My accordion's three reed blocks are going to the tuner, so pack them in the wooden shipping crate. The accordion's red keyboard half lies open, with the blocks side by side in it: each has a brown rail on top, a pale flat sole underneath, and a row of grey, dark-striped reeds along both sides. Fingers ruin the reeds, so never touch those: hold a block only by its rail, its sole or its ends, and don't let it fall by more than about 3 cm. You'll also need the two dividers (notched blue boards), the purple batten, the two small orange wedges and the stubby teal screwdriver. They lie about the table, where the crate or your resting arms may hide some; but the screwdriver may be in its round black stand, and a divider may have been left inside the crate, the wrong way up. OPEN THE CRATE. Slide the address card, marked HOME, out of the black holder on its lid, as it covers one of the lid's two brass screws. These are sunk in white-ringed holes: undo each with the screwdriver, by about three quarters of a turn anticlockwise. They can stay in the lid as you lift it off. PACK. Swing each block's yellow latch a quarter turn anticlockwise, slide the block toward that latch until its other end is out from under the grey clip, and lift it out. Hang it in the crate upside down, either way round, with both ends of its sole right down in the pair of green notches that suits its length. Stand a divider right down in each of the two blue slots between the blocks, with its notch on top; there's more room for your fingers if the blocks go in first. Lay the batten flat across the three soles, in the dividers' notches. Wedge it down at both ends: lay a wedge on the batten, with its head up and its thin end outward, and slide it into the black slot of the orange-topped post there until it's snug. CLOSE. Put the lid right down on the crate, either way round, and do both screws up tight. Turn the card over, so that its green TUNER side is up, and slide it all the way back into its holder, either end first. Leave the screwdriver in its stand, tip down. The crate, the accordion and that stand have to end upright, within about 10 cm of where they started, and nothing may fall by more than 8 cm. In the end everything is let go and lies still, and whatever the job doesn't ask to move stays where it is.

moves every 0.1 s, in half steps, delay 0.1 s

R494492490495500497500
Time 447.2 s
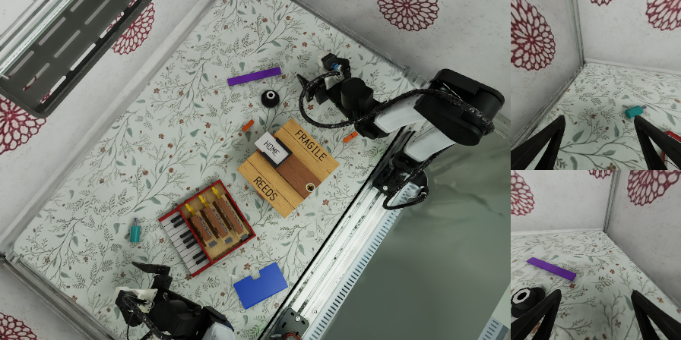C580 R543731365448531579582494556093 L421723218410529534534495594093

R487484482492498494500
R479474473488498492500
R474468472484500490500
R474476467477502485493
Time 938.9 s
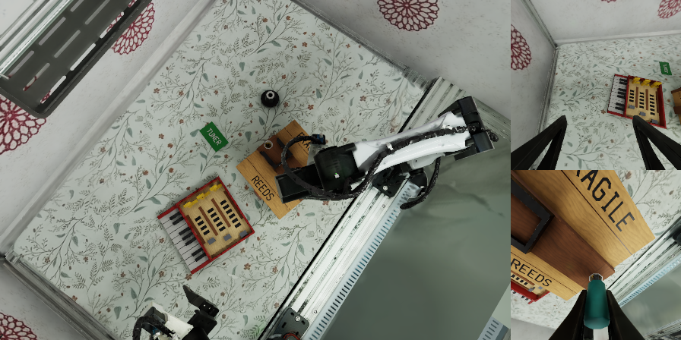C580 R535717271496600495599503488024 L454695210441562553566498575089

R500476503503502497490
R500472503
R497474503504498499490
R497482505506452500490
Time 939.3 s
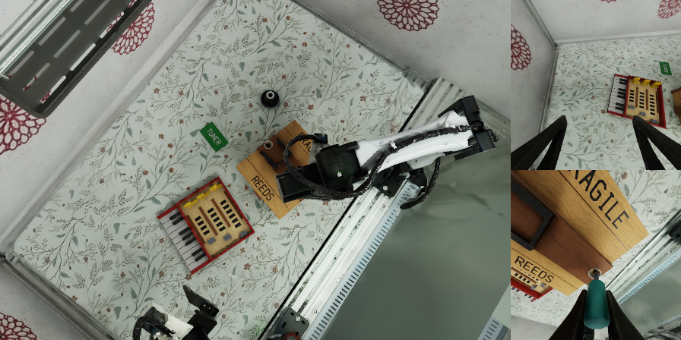C580 R536714271497600494599503487024 L454695210441562553566498575089

R495490507507408502490
R492496507507370502490
R491496505507352502490
R490496506507342505490
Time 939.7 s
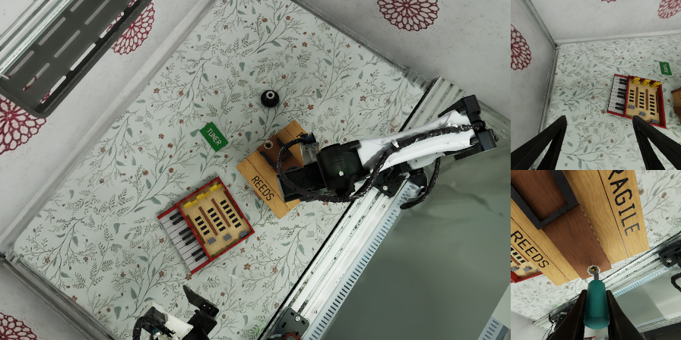C580 R538713271499600493596503527024 L454695210441562553566498575089

R488496505507338505490
R487498506507336505490
R487498506507334505490
R487498506505334506490
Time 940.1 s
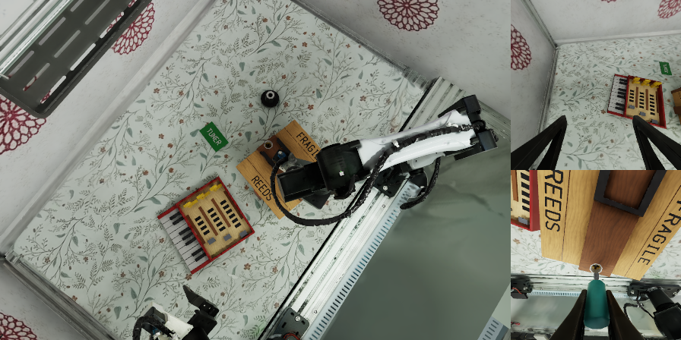C580 R539713274503600494551504586023 L454695210441562553566498575089

R485498505505332506490
R485498505505332506490
R485498505505332506490
R485498507505332506490
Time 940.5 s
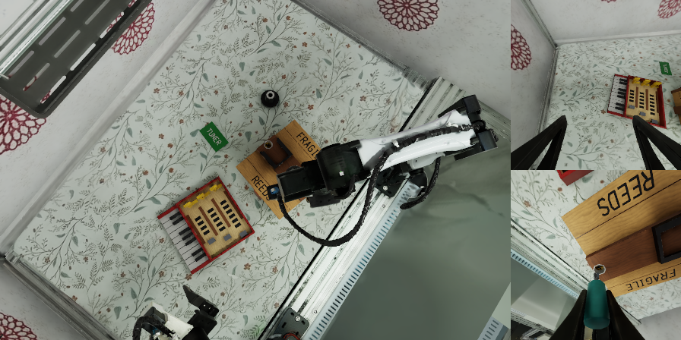C580 R538713276505600496474505596023 L454695210441562553566498575089

R485498507505332506490
R485498505505332506490
R485498505505332506490
R485500505507378505490
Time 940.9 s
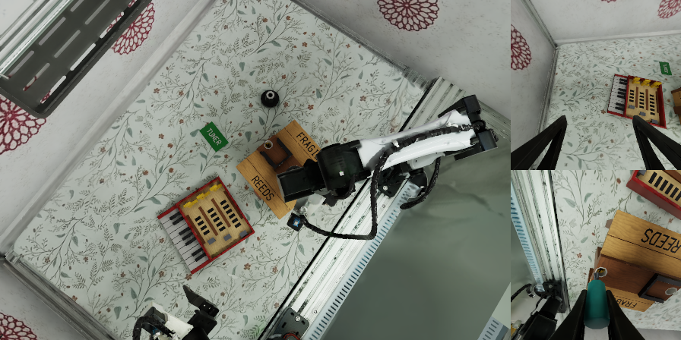C580 R535713277505600500412505548023 L454695210441562553566498575089

R485502505505424503490
R487502506505462503490
R485502507505482503490
R485502505505490503490
